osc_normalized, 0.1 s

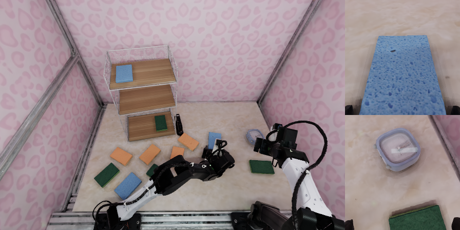R 293 -401 162, 60 -20 -77, -31 -95 1, 92. L 363 -186 12, 90 -17 -41, -20 -98 -1, 92. Camera -113 57 894, 64 0 -77, -1 -100 -1

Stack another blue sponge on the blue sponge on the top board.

[0.000, 0.000, 0.000, 0.000, 0.000, 0.000, -1.00, -0.001, 0.002, 0.001, 0.000, 0.000, 0.000, -0.99]
